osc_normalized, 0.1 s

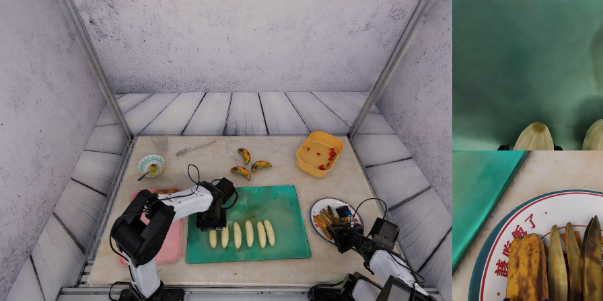R 227 -314 54, 71 34 -62, 43 -90 0, 16. L 236 120 31, 0 0 -100, 3 -100 0, 24. Camera -133 63 888, 66 1 -75, 0 -100 -1

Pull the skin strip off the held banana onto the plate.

[0.000, 0.000, 0.000, 0.000, 0.000, 0.000, 0.63, 0.000, 0.000, 0.000, 0.000, 0.000, 0.000, 0.09]
